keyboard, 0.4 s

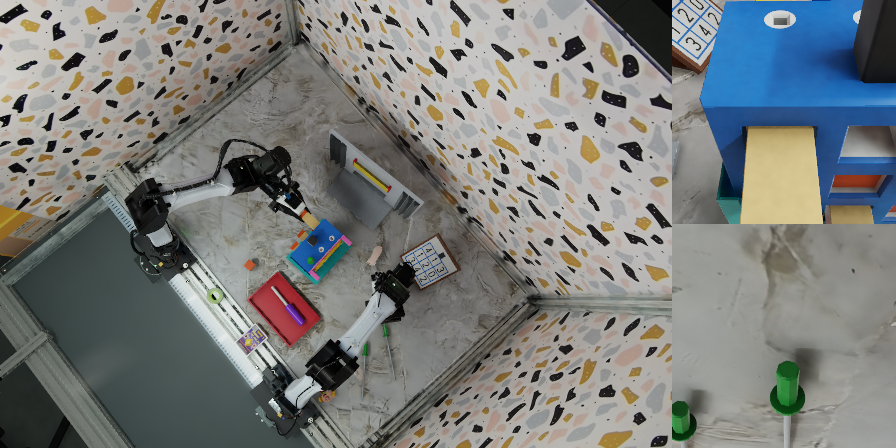R 146 1431 -64, 7 91 -41, 98 1 18, 35. L -89 1320 234, 68 42 -60, -66 0 -75, 26. Camera 1508, 0 99 16, 100 0 0

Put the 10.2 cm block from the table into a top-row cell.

L> d7 s7 x26
